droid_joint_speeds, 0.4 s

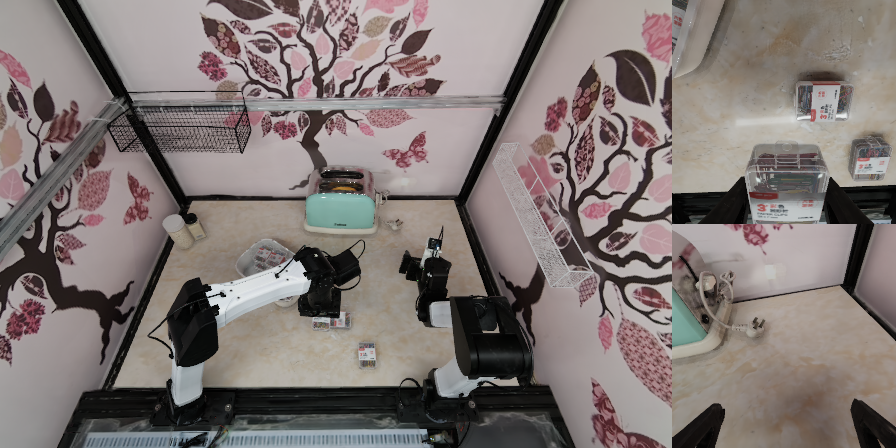R joints -1 89 22 46 6 8, 391 -327 111, 93 -12 -35, -16 -98 -8, 93. L joints -57 114 98 -73 -1 -53, 203 -18 126, 3 0 -100, -8 -100 0, 48. Camera -129 -60 899, 64 0 -77, -1 -100 -1

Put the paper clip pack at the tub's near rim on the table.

[0.00, 0.00, 0.00, 0.00, 0.00, 0.00, 0.00, -0.25, 0.31, -0.28, 0.61, 0.07, -0.21, 0.61]
